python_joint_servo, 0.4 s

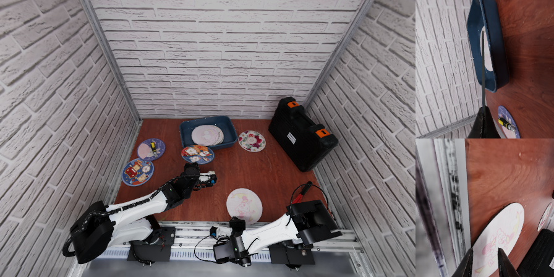R joints 103 98 47 -51 41 14, 60 -69 37, 67 -1 -74, 74 5 67, 29. L joints -49 64 28 7 -36 75, 284 124 168, 91 -16 -38, -37 9 -92, 2. Camera -127 59 886, 63 1 -78, 2 -100 1
right.servo_j([1.791, 1.707, 0.826, -0.883, 0.720, 0.240])
right.gripper.move(0.029)
left.servo_j([-0.859, 1.109, 0.490, 0.129, -0.623, 1.300])
left.gripper.move(0.002)

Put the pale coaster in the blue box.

right.servo_j([1.813, 1.813, 0.810, -0.773, 0.767, 0.326])
right.gripper.move(0.027)
left.servo_j([-0.509, 1.561, 0.853, 0.353, -0.103, 1.537])
left.gripper.move(0.000)
